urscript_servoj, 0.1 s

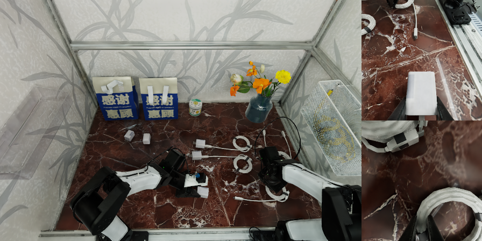R joints 7 79 36 -38 17 59, 228 -327 15, 17 -27 -95, -81 -58 2, 16. L joints -39 90 40 -8 44 44, 174 7 61, -16 -77 -61, -99 15 7, 35. Camera -111 84 875, 63 -1 -77, 0 -100 1
servoj([0.1155, 1.3818, 0.6214, -0.6559, 0.2929, 1.0364]) # right
rq_move(213) # right
servoj([-0.6782, 1.5753, 0.6932, -0.1393, 0.7734, 0.7632]) # left
rq_move(161) # left

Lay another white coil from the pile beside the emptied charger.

servoj([0.1192, 1.3773, 0.6248, -0.6431, 0.3069, 1.0132]) # right
rq_move(152) # right
servoj([-0.7895, 1.7948, 0.9235, -0.0476, 0.7164, 0.7001]) # left
rq_move(255) # left
